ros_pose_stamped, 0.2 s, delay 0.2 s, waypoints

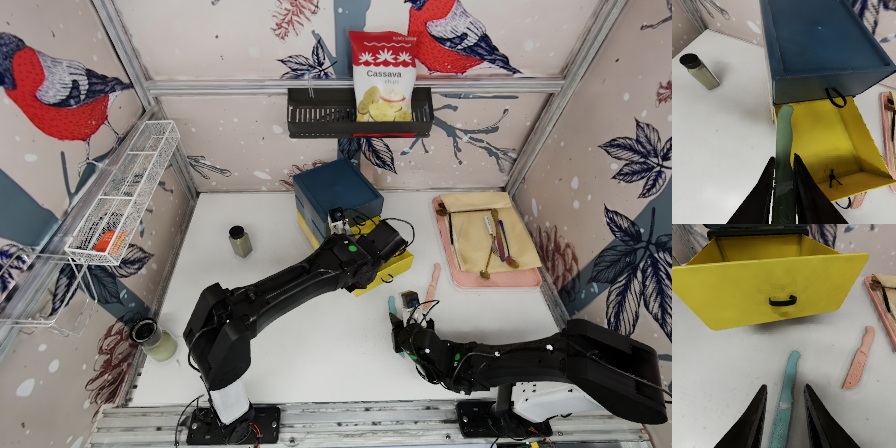R 229 -90 74, 84 23 -49, 26 -97 -1, 39. L 332 55 215, 71 16 -68, 30 -95 9, 18. Camera -133 85 883, 64 -2 -77, -2 -100 1
right_pose: {position: {x: 0.2288, y: -0.0901, z: 0.0739}, orientation: {x: -0.855, y: -0.111, z: -0.502, w: 0.069}}
right_gripper: {position: 0.0391}
left_pose: {position: {x: 0.3319, y: 0.0551, z: 0.2147}, orientation: {x: -0.904, y: -0.156, z: -0.397, w: 0.019}}
left_gripper: {position: 0.0179}

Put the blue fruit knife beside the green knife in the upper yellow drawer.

right_pose: {position: {x: 0.2135, y: -0.1011, z: 0.0472}, orientation: {x: -0.882, y: -0.033, z: -0.470, w: 0.011}}
right_gripper: {position: 0.0388}
left_pose: {position: {x: 0.3435, y: 0.0112, z: 0.1934}, orientation: {x: -0.902, y: -0.176, z: -0.391, w: 0.048}}
left_gripper: {position: 0.0000}
